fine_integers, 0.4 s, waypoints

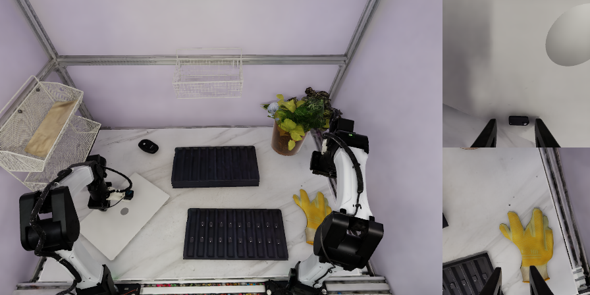R 331 -410 212, 28 -9 -96, -30 -95 0, 27. L 309 396 31, -1 18 -98, -99 -10 -1, 34. Camera -121 -55 905, 63 -2 -77, -2 -100 0
33122,-41018,21247,30257,-4709,4485,2681,30885,39561,3064,-22353,20141,1890,3379

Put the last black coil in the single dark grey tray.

33122,-40998,21257,30251,-4704,4479,2669,30774,39482,2966,-22386,20179,1885,3126
